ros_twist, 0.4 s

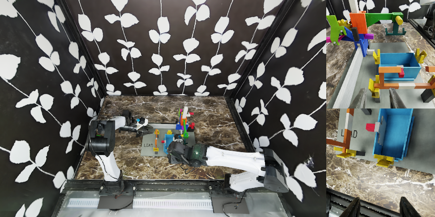R 142 -3 130, 33 34 -88, 16 -94 -30, 51. L 310 137 125, 0 -96 -27, -100 0 -1, 30. Camera -124 59 883, 63 0 -77, 1 -100 1

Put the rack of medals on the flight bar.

right_twist: {linear: {x: 0.000, y: 0.000, z: 0.000}, angular: {x: 0.00, y: 0.00, z: 0.00}}
right_gripper: {position: 0.051}
left_twist: {linear: {x: 0.002, y: 0.013, z: 0.004}, angular: {x: -0.02, y: 0.01, z: 0.00}}
left_gripper: {position: 0.031}
